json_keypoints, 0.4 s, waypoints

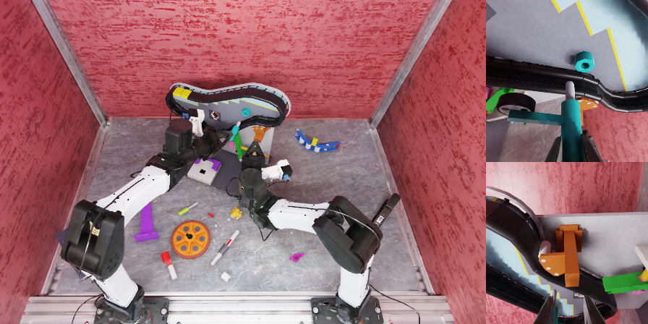R 426 -42 232, 99 -11 0, 0 1 -100, 25. L 446 43 264, 62 -74 -26, -15 -44 88, 17. Camera -132 21 962, 57 -3 -82, -1 -100 3
{"right": {"points": [306.3, -27.9, 231.9, 425.6, -41.8, 254.1, 425.5, -41.5, 209.1]}, "left": {"points": [371.1, 131.8, 295.4, 442.7, 34.9, 280.2, 448.3, 51.4, 247.2]}}

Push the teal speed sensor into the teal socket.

{"right": {"points": [306.4, -28.5, 231.8, 425.8, -42.5, 253.1, 425.4, -42.2, 208.5]}, "left": {"points": [375.5, 123.6, 307.6, 447.6, 29.0, 288.7, 451.2, 37.4, 270.9]}}
